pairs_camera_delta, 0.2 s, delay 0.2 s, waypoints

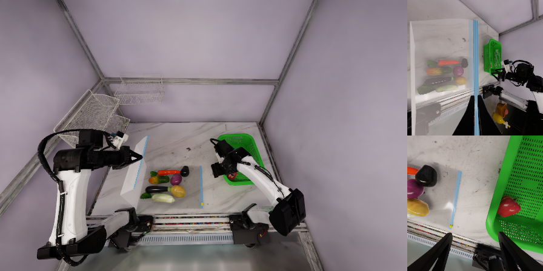R 94 198 796, -17 48 86, 95 -16 28, 77. L -282 96 635, 58 10 81, 76 -43 -49, 3. Camera 911, 2 -63 -78

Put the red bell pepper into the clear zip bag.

R: position x=+50 y=-7 z=+7 rotation rx=-6.0 ry=+2.3 rz=+5.0 grip=+1 | L: position x=+1 y=+0 z=-3 rotation rx=+0.7 ry=+0.3 rz=+0.1 grip=-3
